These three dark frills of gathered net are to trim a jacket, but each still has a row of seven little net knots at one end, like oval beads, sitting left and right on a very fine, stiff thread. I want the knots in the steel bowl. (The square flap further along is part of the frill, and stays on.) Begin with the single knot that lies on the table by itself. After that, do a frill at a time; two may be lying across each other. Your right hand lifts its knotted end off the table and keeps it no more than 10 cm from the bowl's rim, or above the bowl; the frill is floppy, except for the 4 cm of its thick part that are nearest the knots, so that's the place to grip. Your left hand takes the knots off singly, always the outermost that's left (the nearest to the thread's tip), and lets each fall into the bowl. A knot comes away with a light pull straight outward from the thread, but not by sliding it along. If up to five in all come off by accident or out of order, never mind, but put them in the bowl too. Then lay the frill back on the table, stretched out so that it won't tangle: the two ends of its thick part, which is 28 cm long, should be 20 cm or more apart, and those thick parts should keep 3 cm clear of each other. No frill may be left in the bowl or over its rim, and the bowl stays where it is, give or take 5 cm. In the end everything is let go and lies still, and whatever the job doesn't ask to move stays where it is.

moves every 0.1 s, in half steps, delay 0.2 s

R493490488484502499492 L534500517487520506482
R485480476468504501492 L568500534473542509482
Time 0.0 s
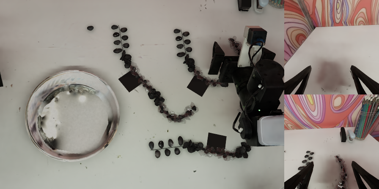C569 R570695356493533594600503507092 L416695343476540588597512521092

R481464466457506501489 L600496552464560515472
R477458466450508501493 L614494556459570516481
R481486455438510501489 L617510544452572519473
R486512441427512498492 L616530534445574519482
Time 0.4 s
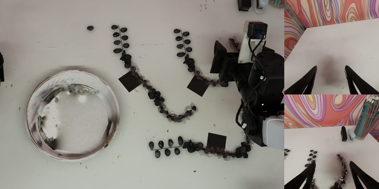C569 R567685354493543590600505506079 L428692351493549587598518498056

R488520430426512497488 L616544527442576520482
R489508429427512498492 L614544523442576520491
R489494429430512498489 L613542520444576521495
R489486429433512497492 L613542516444576521500
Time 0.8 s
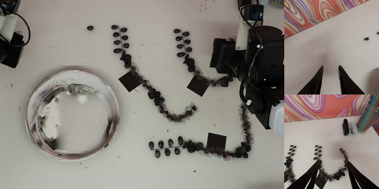C569 R563683350495568574600506501064 L445693362516568572589521460030

R487490428431512496488 L609542511443578518500
R488500423429512495492 L607544507442578520500
R487498420429512495489 L603546499440576519500
R488490419431512496492 L600546493439576520500
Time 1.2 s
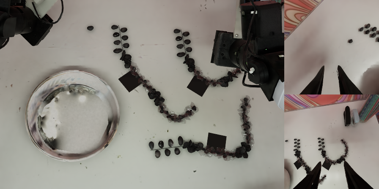C569 R560677345497585553600506496050 L463697372530583547567517427030

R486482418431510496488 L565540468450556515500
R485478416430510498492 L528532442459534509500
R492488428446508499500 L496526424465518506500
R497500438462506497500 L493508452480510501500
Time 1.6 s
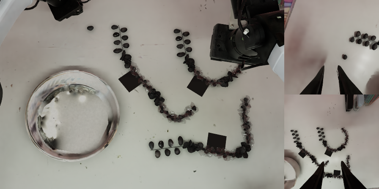C569 R557673340500596528599503490036 L478702377533592522541507409030

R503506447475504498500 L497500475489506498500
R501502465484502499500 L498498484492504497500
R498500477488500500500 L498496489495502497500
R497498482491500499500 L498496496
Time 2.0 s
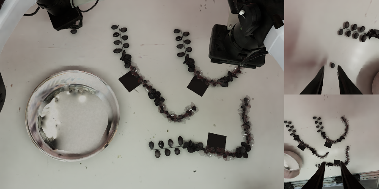C569 R557673335501599516599501488036 L477703371532594513538500407030

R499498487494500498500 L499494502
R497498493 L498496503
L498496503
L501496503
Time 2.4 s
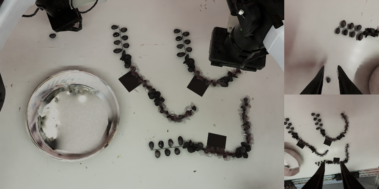C569 R556673332502599513599500488036 L477703370533594512537498407030

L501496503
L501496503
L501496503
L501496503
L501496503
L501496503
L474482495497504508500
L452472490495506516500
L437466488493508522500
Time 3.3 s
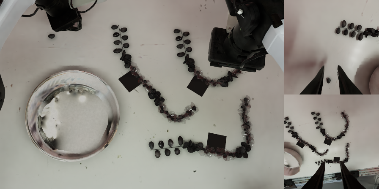C569 R556673332502599512599500488036 L477703370533594511537498407030

L441490484490506522500
L444520473483506522500
L450542468480508523500
L451544473482508521500
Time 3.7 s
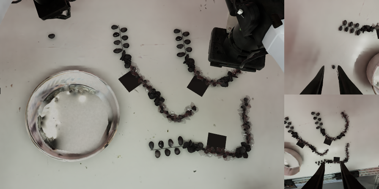C569 R556673332502599512599500488036 L470692371529595514535503406030

L454538480485506519500
L460534484486504517500
L465534487488504516500
L470532488490504515500
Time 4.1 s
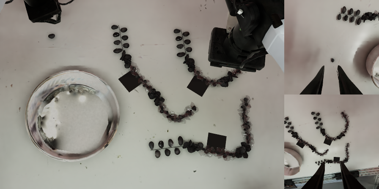C569 R556673332502599512599500488036 L464694369523597510532502405030

L471532486489504514500
L468532487488504516500
L471530486489504514500
L477530488490502512500
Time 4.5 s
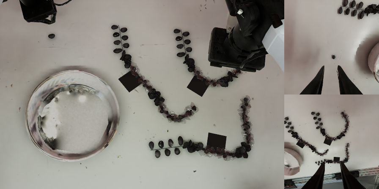C569 R556673332502599512599500488036 L462694369520598509531502405030

L483532489489502510500
L486532489490502508500
L489532488490502508500
L488532490490500508500
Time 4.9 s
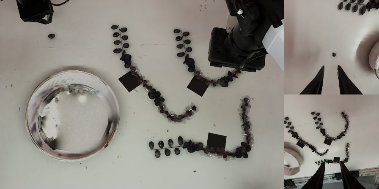C569 R556673332502599512599500488036 L460694369518598508530502405030

L489528491491500506500
L493524493492500505500
L494516494493500503500
L498508496
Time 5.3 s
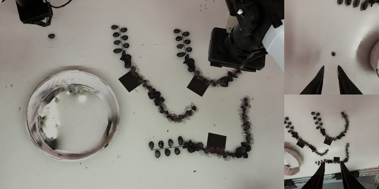C569 R556673332502599512599500488036 L459697368516599505530501404030

hold
L501492503
L502488504
L502490504
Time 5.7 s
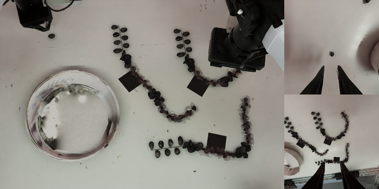C569 R556673332502599512599500488036 L458699367515599502530498405030

L502490504
L502492504
L502494501
hold
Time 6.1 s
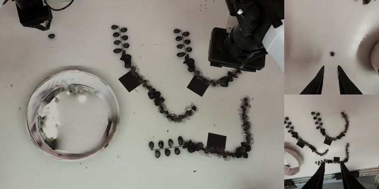C569 R556673332502599512599500488036 L459698367515599504530499404030

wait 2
L505522496500506500500
L506540494500510500500
L509544494503512499500
L513524506509514497500
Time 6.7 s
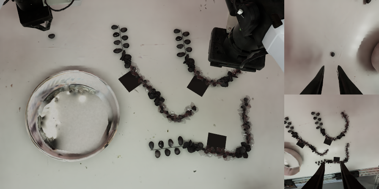C569 R556673332502599512599500488036 L458703365514599499528495404030

L516498515517512496500
L518488521518510495500
L518486516515508495500
L517490514512506496500
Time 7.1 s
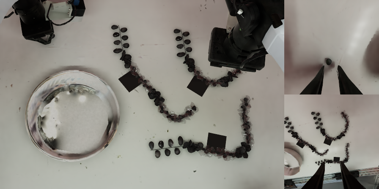C569 R556673332502599512599500488036 L458711364514599498524494403030

L518492509509504497500
L516494508509504497500
L516496508508504498500
L516496505507502497500
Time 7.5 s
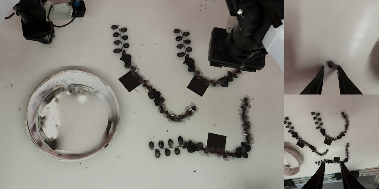C569 R556673332502599512599500488036 L458712365514599500523496403030

L516496505507502497500
L515496503506502499500
L514496504
L514496504
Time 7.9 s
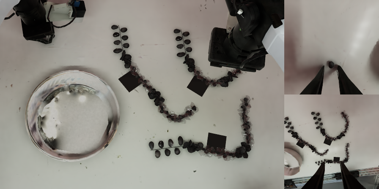C569 R556673332502599512599500488036 L458712365514599501523497403030

L515496503
L513496501
L512496500
L507496500
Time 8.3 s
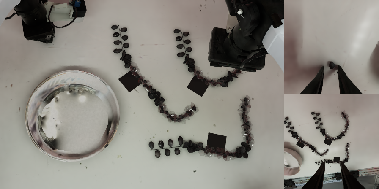C569 R556673332502599512599500488036 L459712366515599502523499403030

L503496499
L498496499
L496496500
L496496500
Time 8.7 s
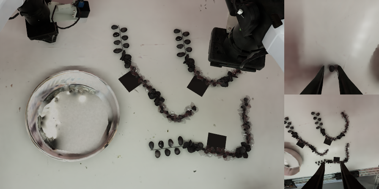C569 R556673332502599512599500488036 L461712366515599503522500402030

L497496498
L498496499
L499496497
L499496497
L500496500
L500496500
L500500500499500497491
L500504500499500497491
L500504500501500498474
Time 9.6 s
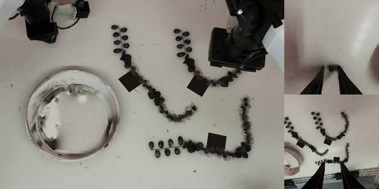C569 R556673332502599512599500488036 L461712366515599503522499402026

L499502502500500500478
L499502502500500500491
L499502502500500500491
L500502504501500498491
